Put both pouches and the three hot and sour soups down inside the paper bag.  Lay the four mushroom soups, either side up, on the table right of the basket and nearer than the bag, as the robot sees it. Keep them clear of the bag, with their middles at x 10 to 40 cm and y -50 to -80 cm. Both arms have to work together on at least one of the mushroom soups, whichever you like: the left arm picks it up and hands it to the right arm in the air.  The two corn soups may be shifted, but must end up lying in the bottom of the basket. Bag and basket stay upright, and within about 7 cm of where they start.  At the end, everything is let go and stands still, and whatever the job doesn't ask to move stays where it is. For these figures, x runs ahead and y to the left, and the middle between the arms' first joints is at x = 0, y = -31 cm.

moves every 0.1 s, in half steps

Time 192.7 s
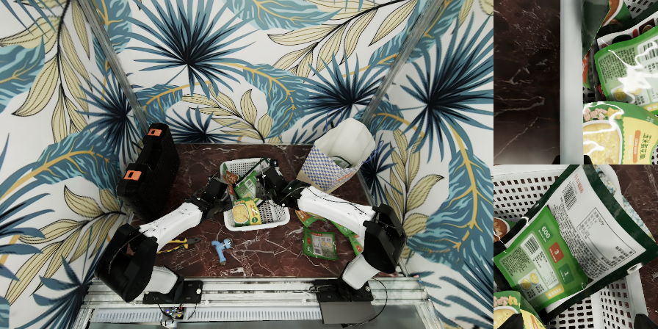C552 R526679364493574567600506504080 L481697355523581554593465514010

R491478511537544536505
R495478513539546538500
R498478513539546538500
R498484510539546538500
R501488510537546536500
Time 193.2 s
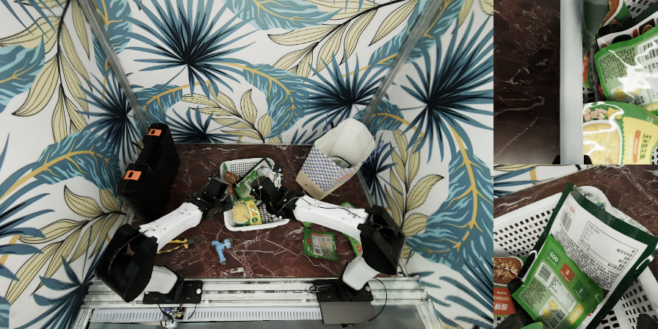C552 R523677366497558581595526484083 L481697355523581554593465514010

R500496508536546535500
R503504506534546533500
R504512504533546532505
R506514503533546532505
R508536506530542529500
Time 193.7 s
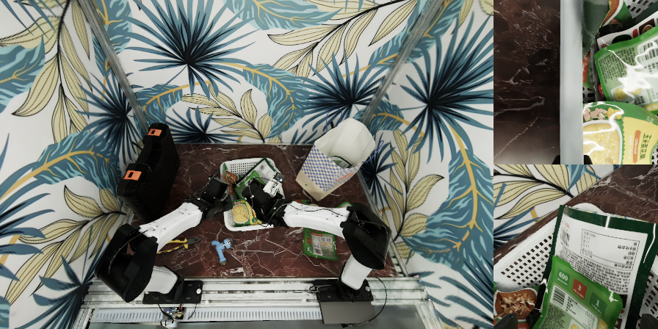C552 R521680368508544589583546470088 L481697355523581554593465514010

R511556506528536523500
R514570509521526516500
R515574510515516510500
R515552524512510510500
R516532537511508509500
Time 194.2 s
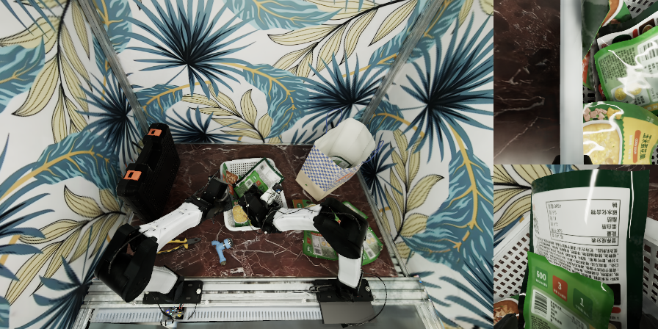C552 R521693371515538591576554465088 L481697355523581554593465514010

R518518549508508506500
R516516551506504503500
R514520553
R517526558
R514514541
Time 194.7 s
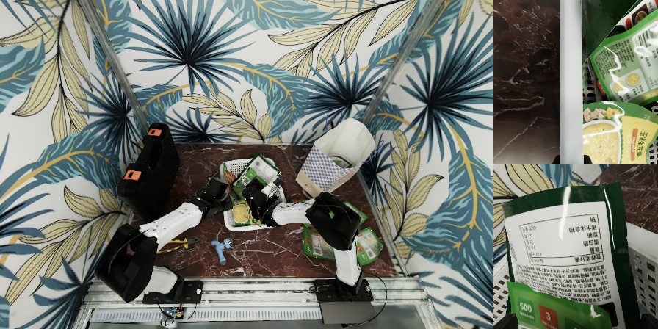C552 R523694381516535592573559465088 L481697355523581554593465514010

R509502524
R505486511500498497495
R505472509504498502495
R504456510510498507486
R501442510514496515489
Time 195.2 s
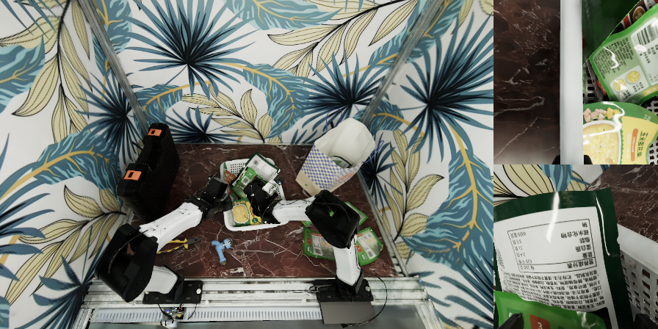C552 R523694383515536592575557465076 L481697355523581554593465514010

R498426507516494520483
R496420504519492523489
R501440499515494516494
R503464497510496510500
R506484495504498504500
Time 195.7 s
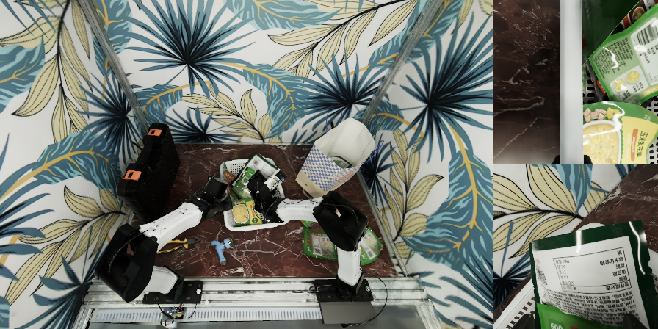C552 R522685385509530595570566472063 L481697355523581554593465514010

R507488493
R507488493
R509488495
R507486496
R504486499
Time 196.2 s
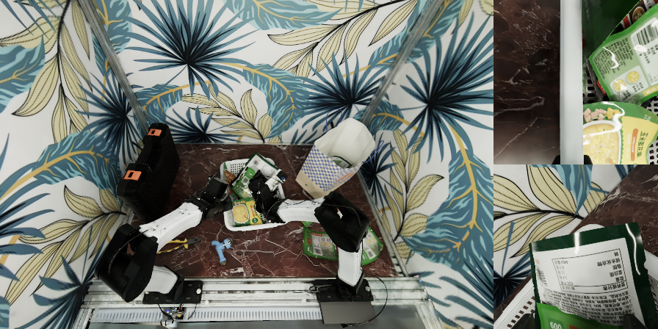C552 R523684384509530595570566473063 L481697355523581554593465514010

R501492499
hold
R501504499
hold
hold
hold
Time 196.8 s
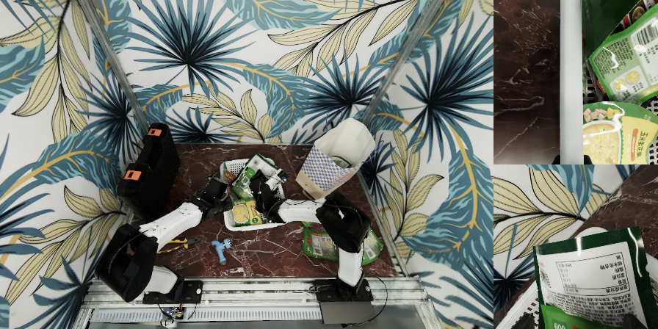C552 R523684384509529595569567473063 L481697355523581554593465514010

L500500500501500499540
L500500500501500499540
L500500500501498499535
L500498500500498497508
hold
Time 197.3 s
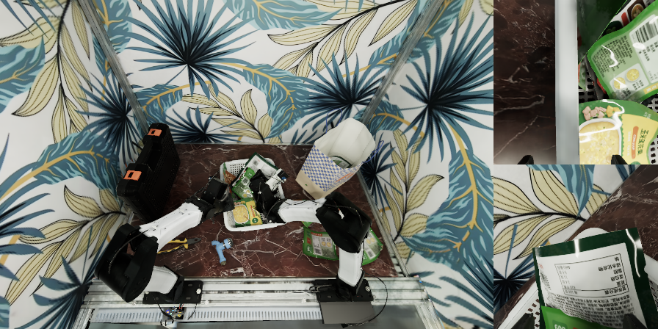C552 R523684384509529595569567473063 L481697355524582553593465513055

hold
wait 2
L501496501
L501496501
L499486496
L495478489
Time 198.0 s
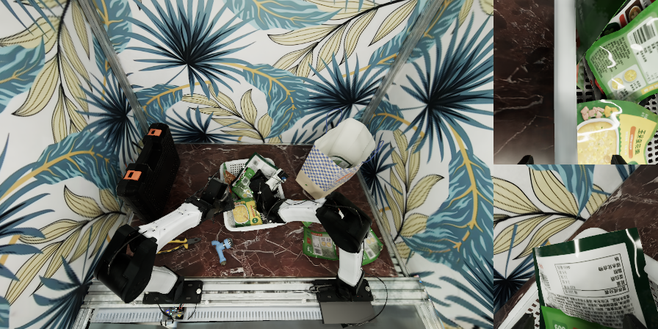C552 R523684384509529595569567473063 L481696355524581554592464513055

R496460484497498497500 L487460474
R494418470496494496500 L480448458
R487410469490488493500 L473438448498510504500
R472418474489480491500 L473434445501522507500
R465454483483474488500 L476434448503530509500
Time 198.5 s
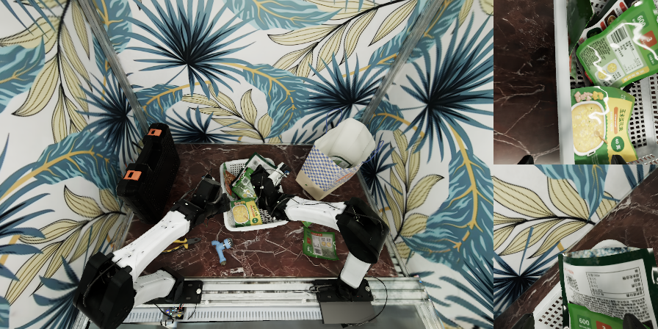C552 R522670380504531595571566475063 L478684348528577557592461507055

R464490485475468480494 L471430458508538512500
R459500483471464475494 L467428465510544513500
R464492488478470482500 L475446474507538513500
R462484489478468482500 L476448484510544513500
R462484489475464482500 L473448489512548516500
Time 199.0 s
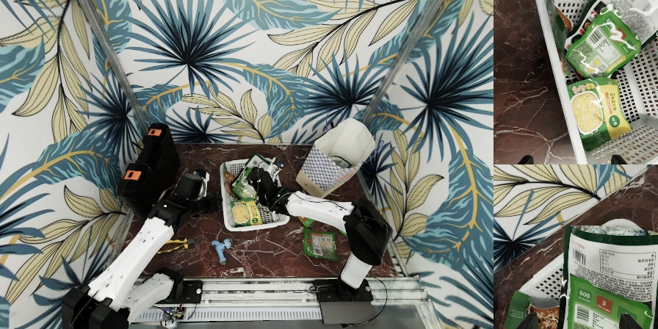C552 R516670378492545589583553481058 L471671345536574557593466487055

R456482489472458479500 L462444500518552516500
R455486487471456478500 L465440503522558515500
R459494486470456477500 L469450505522564515496
R458504485468456475500 L470460506522566515500
R458518485465454472495 L473468506522568515500
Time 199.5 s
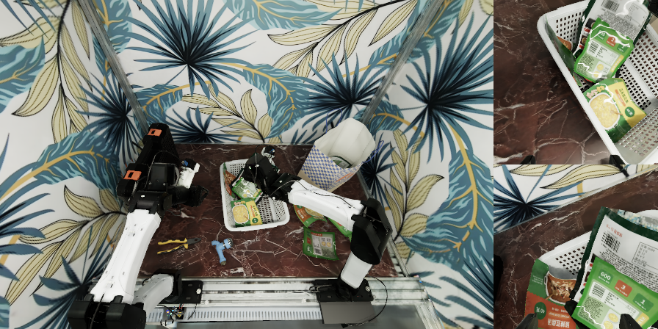C552 R508663377476558578590543496057 L460661349544570556589477459052

R457530483463454469495 L473470506525566512500
R471534484471466475500 L492476500518554508500
R475532482472468477500 L496478498520550506500
R479528481475472480500 L496478498518546505500
R476518489476472481500 L489478503517542503500
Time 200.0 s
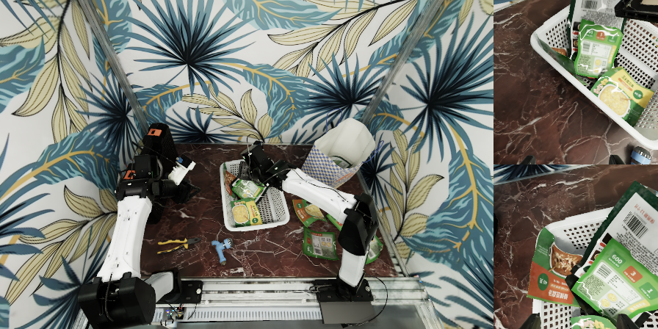C552 R502665375470572562594532509054 L454658351553567552576489436052

R483518491481480485500 L493482501513532502500
R486520491482482487500 L499486499510530499500
R489522491483484488500 L500486497509528497500
R486520494485484490500 L496484501509524497500
R486518494485486490500 L496486501509524497500
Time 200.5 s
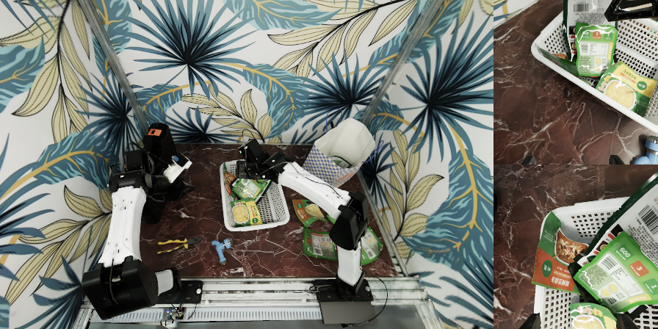C552 R500665374468578553595527517054 L451656353558565549567496426052

R485516495485486490500 L496486498509524497500
R485514495485486490500 L494486500509522497500
R490518495489488491500 L500488497506518495500
R497520494490492493500 L507490496503514494500
R500522497492496494500 L511490495502510493500
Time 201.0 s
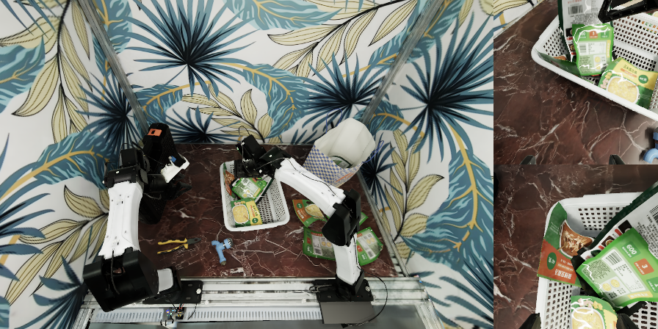C552 R498664373468582547594524522054 L449655354561564548561502421052

R499518501493498496500 L510490496499508493500
R497514503 L509490497499506493500
R496514504 L509492497497506491500
R494512503 L506494497497504494500
R496508501 L504498496497502494500
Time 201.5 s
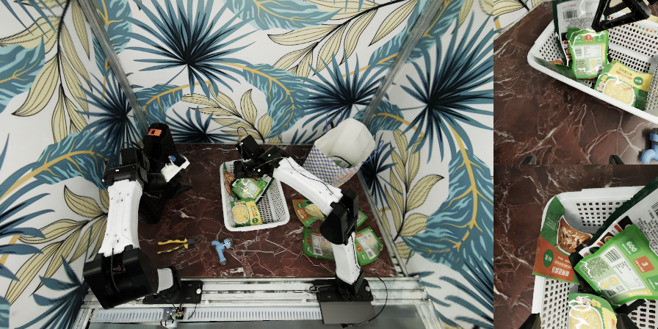C552 R498667373469584545595523522054 L450654354563562546558500419052

hold
hold
hold
hold
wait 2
R476512495511506497494
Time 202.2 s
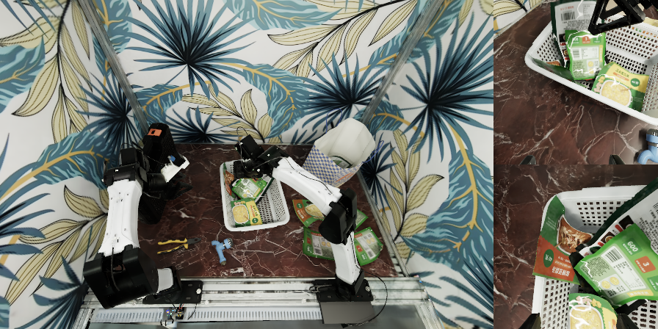C552 R498667373469584545595523522053 L450654353564562545558499419052

R451526489521510494494
R445532491523512492500
R432546487526514489500
R436552497530520488500
R450544506529522489500
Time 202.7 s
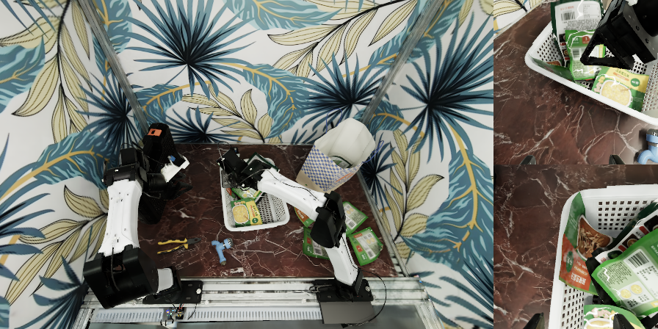C552 R485674369475579556596515522049 L450654353564562545558499419052

R461542520526520492500
R469538537523518495500
R479532556520514501500
R484532559516510502500
R489534558511508503500
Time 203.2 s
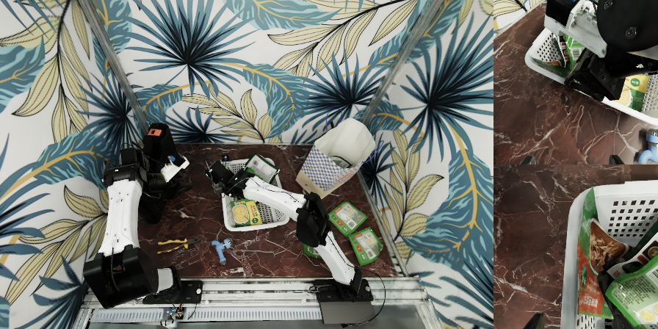C552 R479684374481576563598510518049 L450654353564562545558499419052

R488534561510506502500
R492524549510506502500
R495514532507504502500
R497502517506502500460
R497492511507502502460
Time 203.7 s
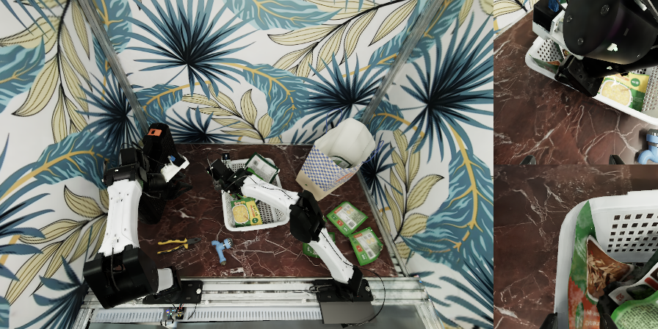C552 R478689381482574564598510516019 L450654353564561545558499419052

R497492508506502500471
R501500507504502499492
R500500506
R497502503
R503476503501502507500
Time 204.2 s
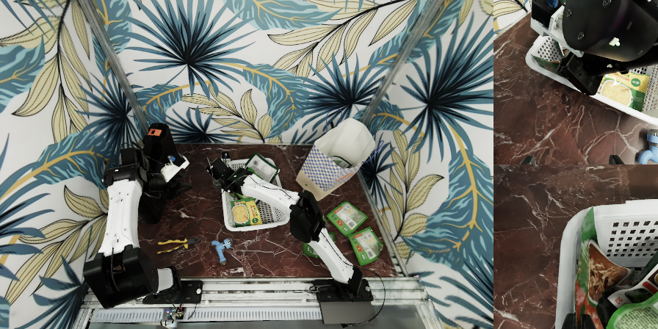C552 R478688381482574565598510516003 L450654353564561546558499419052

R507452504501502516500
R514426503499500523498
R520398501499500528498
R530366497501498530498
R540338495506498527498
R536352494509500521498
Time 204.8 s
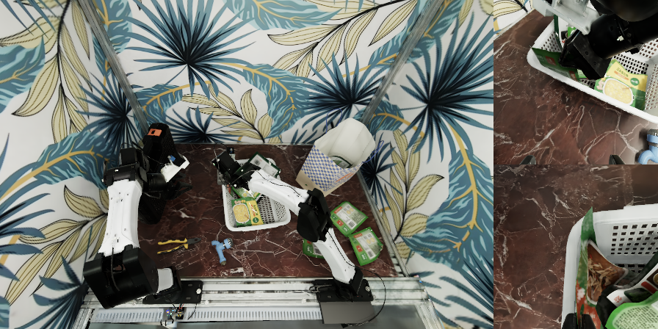C552 R481679381473575561596520517003 L450654353564561546558499419052

R547342494512500516498
R557346493511500512498
R565342490511498509498
R555358494511498509498
R560342493515498510498
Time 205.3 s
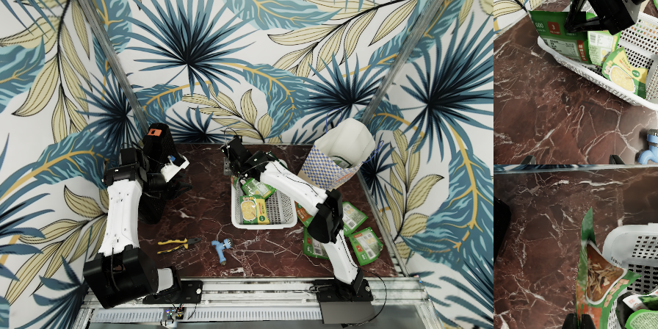C552 R487662380469572562595525518003 L450654353564561546558499419052

R547372491514498509498
R534410490510498505498
R519448488506498503498
R512468489
R510470490
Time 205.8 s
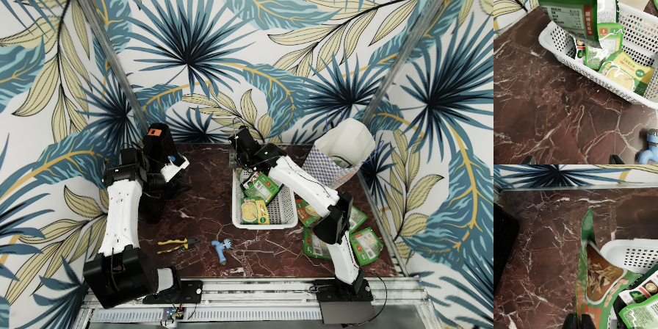C552 R491652381468570564595526519003 L450654353564562546558499419052

R509470492
R507468493
R506470495
R504476496
R501490499
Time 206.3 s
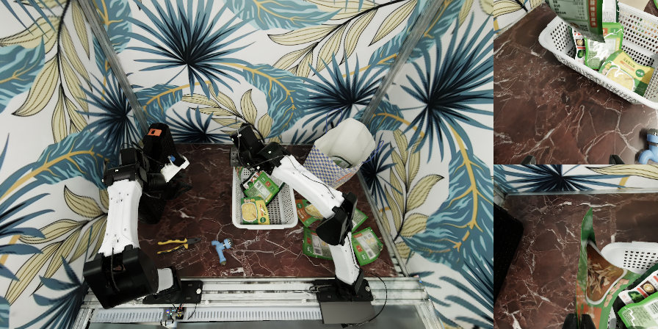C552 R492647380466568565594527520003 L450654353564562546558499419052

hold
R499506501
R499506501
R499506501
R499506501
R499506501
R499506501
R497506500
R499506501
R499506501
R499506501
R497506500
R499506501
R499506501
R499506501
R497504500
hold
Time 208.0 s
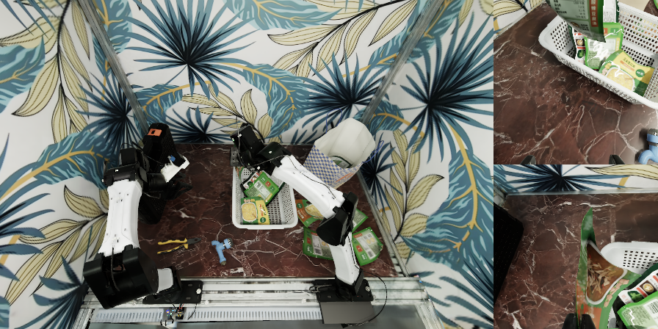C552 R493648380467568565594527520003 L450654353564562546558499419052

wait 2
R520480506503504500498
R541458508506506500498
R559436510508508500498
R556434507508508500498
R566414503511510503498 L513506499494494500500
R571400499515510505498 L526510498487486498500
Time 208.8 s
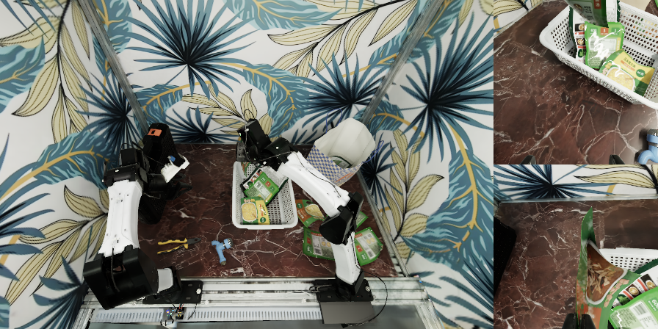C552 R499644382469567567595527517003 L450655353564562546560498420052

R579392499515512505498 L534512498483480497500
R569406498514510503498 L530506502486482497500
R572410501513512502498 L525510506486478497500
R575418498513512499498 L527514508486474497500
R582416497513514499499 L535518505483472497500
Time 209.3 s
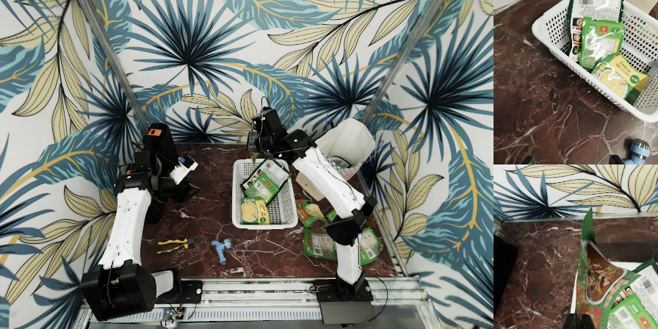C552 R509631384471562573595528514003 L458658351560566545567489427052

R572426495513512499499 L525508509489476497500
R578420492514512500498 L522508512489474497500
R581418492514512500499 L525512512487472495500
R591414494514514500499 L535518508485470495500
R578424495513512502498 L527510511489474497500
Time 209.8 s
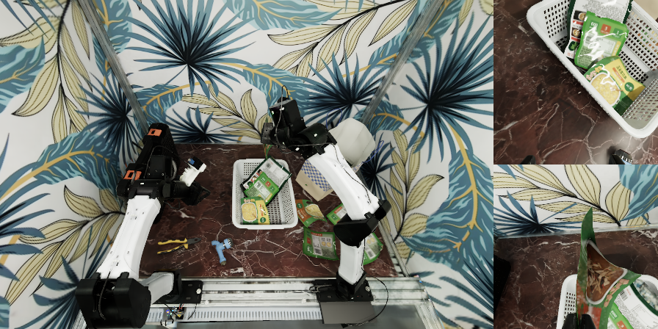C552 R522621386476558578596528509003 L465662349556570545576480438052

R579430494511512500499 L524508513490472495495
R584434492511512500499 L525512515490470495495
R591432494511514500499 L535518511489468497500
R577438491511512500498 L525510512492474497500
R578438489511510500498 L524510516493472496500
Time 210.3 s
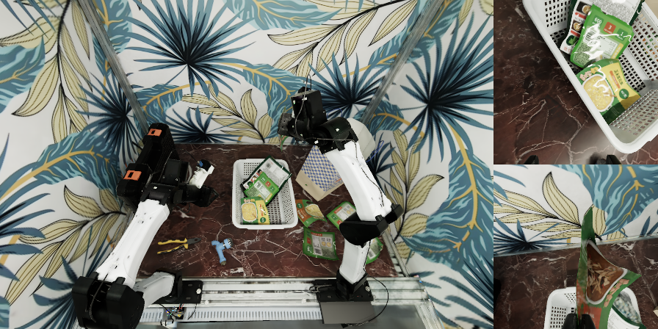C552 R535613388482554582596528502003 L471665348551573546583474450047

R582444491508512500499 L525512515493468496500
R591444494508512500498 L535520511490468495500
R575452492508510500499 L528512512496474496500
R572464492506508500499 L522512520496470496500
R575468492506508500498 L523518522496468496500
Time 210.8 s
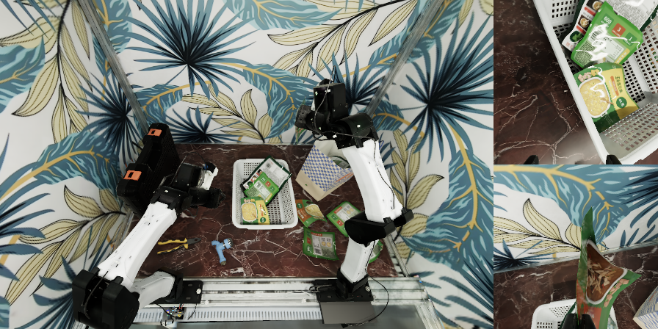C552 R550607391490550586596528495003 L477670347545576547588469465047

R585472497503510500498 L533524521493468496500
R572476498503510500499 L525524520493472496500
R566480500503508500499 L523532530493470496500
R568484502503508500499 L526538536494468497500
R579486505503510500499 L534546539492466497500
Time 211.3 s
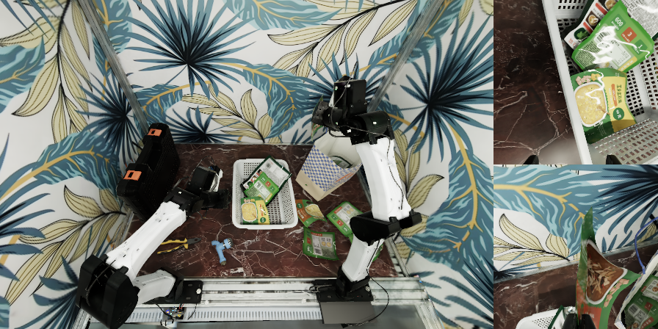C552 R566606394498551586595528486003 L483676349540579547592465481047

R566484503503508500499 L527536535494472497500
R561488506504508502499 L523540542497472497500
R559494510504508502499 L521546549499472499500
R572500518503510503499 L528560556497470500500
R559494513504508502499 L523550547497476500500
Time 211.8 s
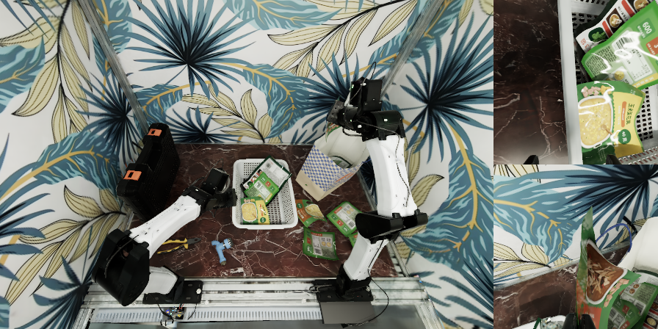C552 R581609398506553585593527477003 L487687354533582546594465497047

R555498514504508502499 L517534542503482500500
R550516521500508503499 L516518537509490497500
R559530527498510504499 L519520537509494497500
R550520521500508503499 L516522529506496500500
R542532521497510506499 L515528527
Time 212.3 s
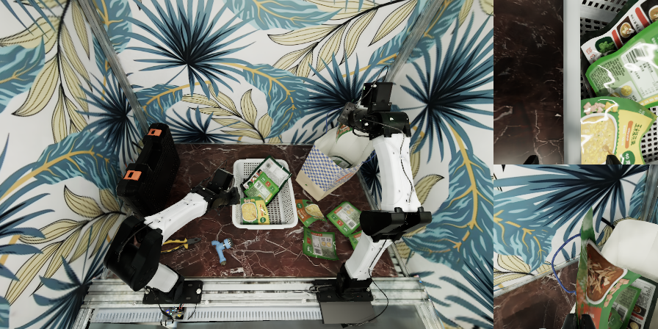C552 R594614401512555582591527468003 L489692358531582548593463502047

R533540521496510507499 L515528527
R538560522491512511499 L518532530
R531548518493510510499 L515526524
R526550516493512513499 L511514520507498502460
R516558517493512513499 L509504516507498502460
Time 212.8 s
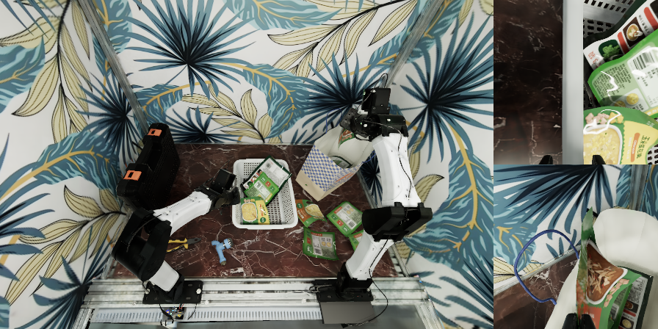C552 R600625404515561578588528461003 L491696361531582548593463503019

R515582519487514515499 L507504513504498502474
R514568515488514514499 L507504510504500502490
R512564516491514514499 L507504510504500502491
R507568519491514514499 L507504510504500502491
R507586519487514515499 L507504510
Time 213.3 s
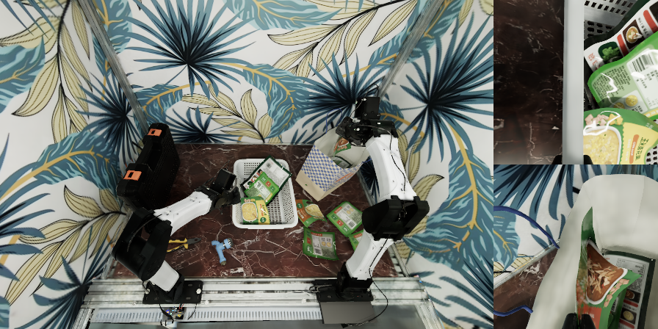C552 R602639405516569570583530452003 L491696362531582549593463503011

R507570516490512512499 L505504509
R508574517490512512499 L504504507
R505578517490512512499 L503504506
R504588518488512514499 L498504504
R504572516490508510499 L498504504
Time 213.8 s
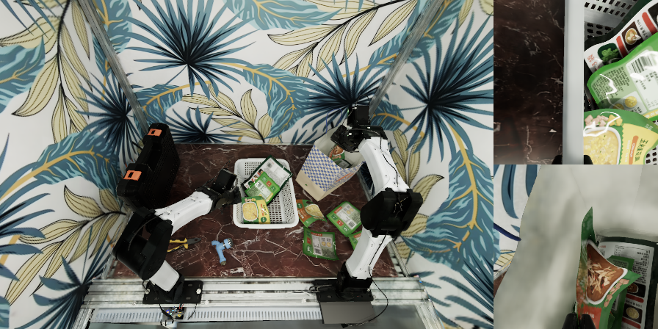C552 R602654407516576563578530445003 L492696362531581550593462503011

R505568514490508510499 L482504504
R505560511491508508499 L465504503
R504546510496506507499 L465504503
R504552507493506507499 L456504500
R501554507491504505499 L451504497
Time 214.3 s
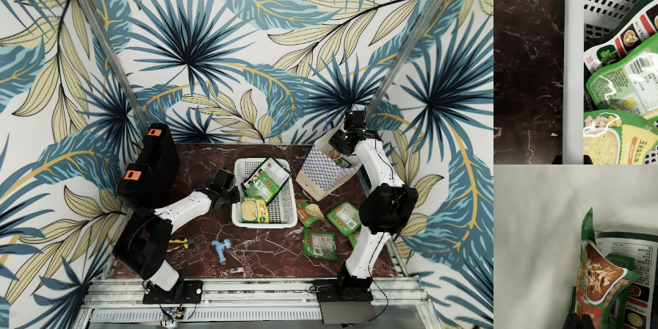C552 R604661409516578561575530442003 L491696363533580550592461500011

R500562506487504507499 L445504494498498507491
R497564503487504507499 L445504491498498507491
R496558498487502507540 L447504490497496508491
R496544493489502505540 L448504489496496507491
R496536493489502505527 L448504489496496507491
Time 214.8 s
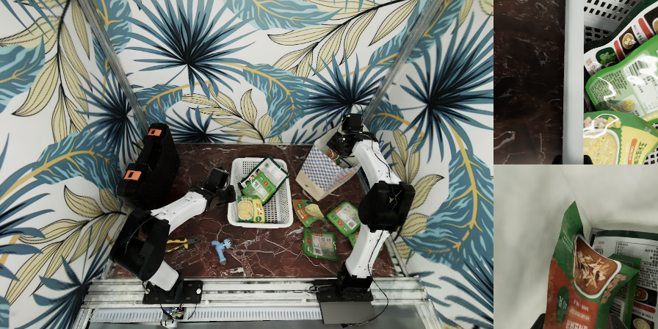C552 R604666411515579559575531441041 L487696364535579551592460499011

R497528494490502504500 L447504487496496507491
R499526493491502503500 L445504486494496508491
R499524493491502503500 L448504486494496508491
R499522493491502503500 L455504485494496508491
R499518493493502501500 L462504483494494508491
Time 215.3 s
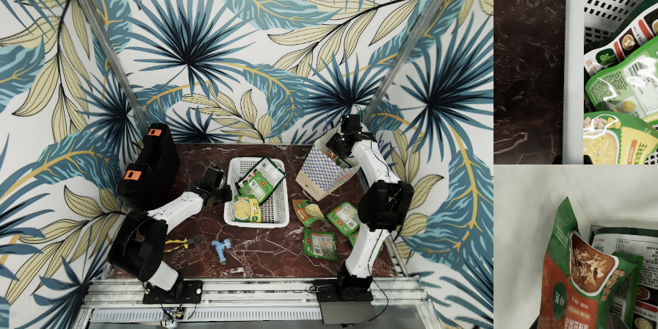C552 R603668411514580558574530440042 L484696365535579551592460499011

R500512494493502501500 L465504483494494508491
R502504496 L465504483494494508491
L465504483494494508491
R501490501 L468504484496494507491
R501486504 L478504488496496507491
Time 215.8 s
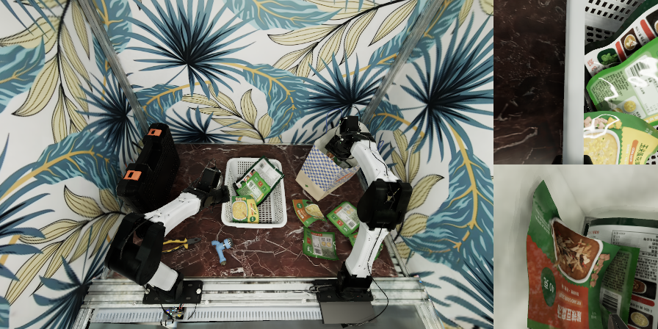C552 R603671409514583554573528438042 L481696364533580551592462500011

R501486504 L486504491497498506491
R501488504 L493504496
R501492504 L496506496
R501492504 L496506496
R503494503 L496506496
